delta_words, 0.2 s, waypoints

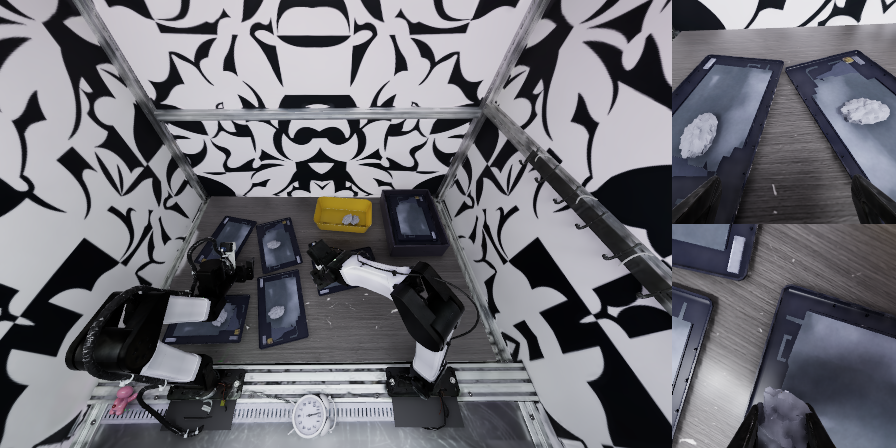R -42 758 361, -23 91 34, 85 2 52, 32. L -354 749 419, 2 47 88, 100 2 -3, 94. Camera 801, 0 78 62, 100 -1 0

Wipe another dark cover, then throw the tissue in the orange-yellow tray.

R left 3 up 1 away 29 tipaway 1 tipright 1 close 32 L right 0 tipaway 0
